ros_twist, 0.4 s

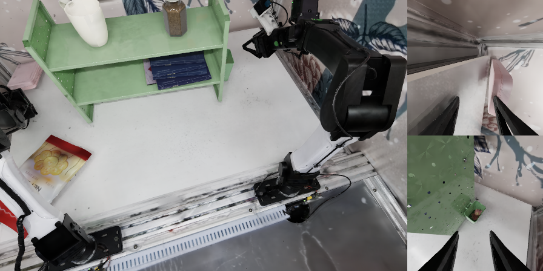R 427 -324 224, 71 43 -55, 51 -86 -1, 50. L 590 496 34, 87 10 -47, 47 6 88, 59. Camera -126 7 714, 47 -15 -87, -29 -96 0

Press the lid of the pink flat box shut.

right_twist: {linear: {x: 0.000, y: 0.000, z: 0.000}, angular: {x: 0.00, y: 0.00, z: 0.00}}
right_gripper: {position: 0.050}
left_twist: {linear: {x: 0.005, y: 0.001, z: 0.009}, angular: {x: 0.01, y: -0.15, z: 0.01}}
left_gripper: {position: 0.063}
